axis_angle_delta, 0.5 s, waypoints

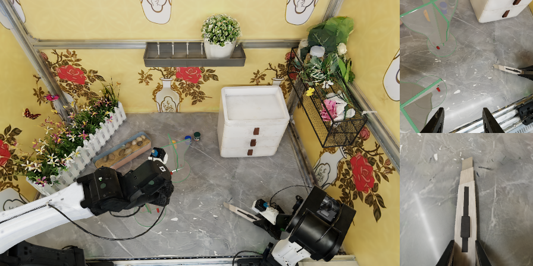R 170 -301 13, 34 64 -68, 88 -48 0, 25. L 189 25 254, 51 -32 -80, -32 -93 17, 43. Camera -138 -71 894, 64 -2 -76, -2 -100 1

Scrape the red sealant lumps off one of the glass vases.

right position: 0.0 0.0 0.0; gripper: 0.0
left position: -0.4 7.5 -2.5; rotation: -0.11 0.41 0.91 32.0; gripper: 4.4
